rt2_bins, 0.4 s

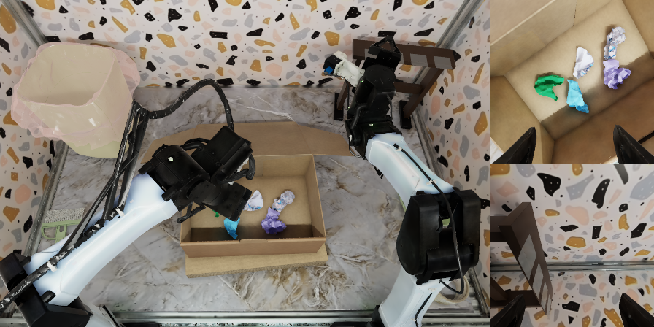R 588 -325 307, 91 -42 1, -1 0 100, 87. L 267 41 216, 26 -20 -94, -52 -85 3, 70. Camera -4 -1 850, 48 0 -87, 0 -100 0

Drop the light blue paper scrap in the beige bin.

0 142 124 114 128 127 127 14 125 118 93 137 146 200 63
